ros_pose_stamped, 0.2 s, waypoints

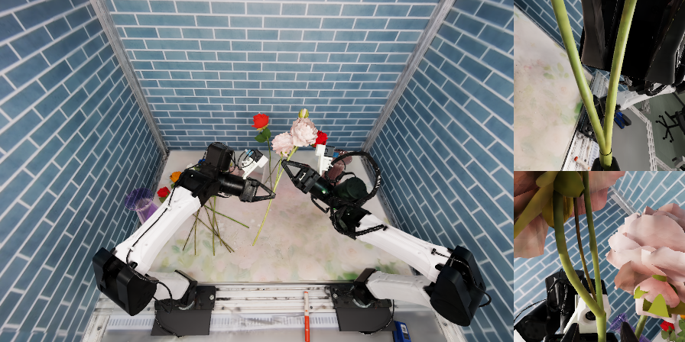R 269 -24 424, 47 81 35, 74 -15 -66, 29. L 207 21 357, -11 -95 -30, -68 -15 72, 4. Camera -145 73 876, 65 -2 -76, -1 -100 1
right_pose: {position: {x: 0.2692, y: -0.0242, z: 0.4239}, orientation: {x: -0.567, y: -0.076, z: -0.502, w: 0.649}}
right_gripper: {position: 0.0293}
left_pose: {position: {x: 0.2066, y: 0.0211, z: 0.3566}, orientation: {x: 0.739, y: -0.324, z: 0.176, w: 0.564}}
left_gripper: {position: 0.0041}

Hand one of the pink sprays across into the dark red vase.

right_pose: {position: {x: 0.2701, y: -0.0247, z: 0.4243}, orientation: {x: -0.565, y: -0.076, z: -0.505, w: 0.648}}
right_gripper: {position: 0.0245}
left_gripper: {position: 0.0000}
